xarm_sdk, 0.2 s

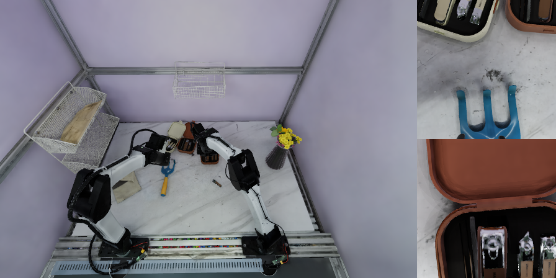R 456 -56 45, 30 -3 -95, -5 -100 1, 17. L 392 175 83, 46 -7 -89, -15 -99 0, 24. Camera -119 -56 883, 63 -1 -78, -1 -100 0
right.set_servo_cartesian([455.9, -55.7, 44.7, 179.1, -17.4, -2.8])
right.set_gripper_position(149)
left.set_servo_cartesian([392.0, 175.2, 82.5, -180.0, -27.5, -8.9])
left.set_gripper_position(212)

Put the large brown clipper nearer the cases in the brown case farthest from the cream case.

right.set_servo_cartesian([456.4, -58.6, 42.9, 179.2, -17.4, -1.3])
right.set_gripper_position(0)
left.set_servo_cartesian([392.0, 175.2, 82.6, -180.0, -27.6, -8.9])
left.set_gripper_position(206)
